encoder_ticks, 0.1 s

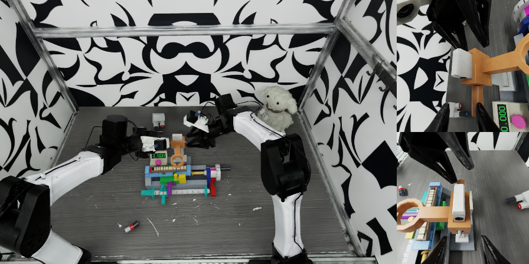R joints 19 120 98 -41 -54 -57, 411 -21 166, -2 85 -53, 100 1 -1, 41. L joints -18 90 56 5 28 72, 400 84 192, 56 -69 -45, -66 -5 -75, 30. Camera -130 -47 861, 64 -1 -77, -1 -100 0
2263,3414,3159,1577,1434,1396,41,1847,3070,2687,2104,2368,2865,30

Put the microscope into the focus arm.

2249,3328,3109,1535,1434,1360,41,1879,3031,2687,2017,2394,2874,30
